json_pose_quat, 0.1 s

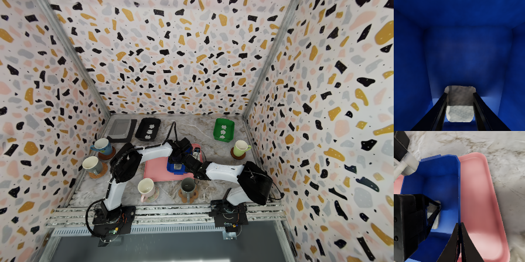R 240 -108 58, 62 14 -77, -9 -97 -25, 4. L 286 -23 23, 22 -5 -97, -11 -99 3, 40. Camera -180 -62 891, 64 -9 -76, -8 -100 5
{"right": {"position": [0.240, -0.108, 0.058], "rotation": [0.102, -0.937, 0.084, -0.324], "gripper": 0.004}, "left": {"position": [0.286, -0.023, 0.023], "rotation": [0.021, 0.992, -0.053, 0.110], "gripper": 0.040}}

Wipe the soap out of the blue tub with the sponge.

{"right": {"rotation": [0.102, -0.937, 0.085, -0.325], "gripper": 0.000}, "left": {"position": [0.252, -0.010, 0.011], "rotation": [0.006, 0.997, -0.054, 0.058], "gripper": 0.033}}
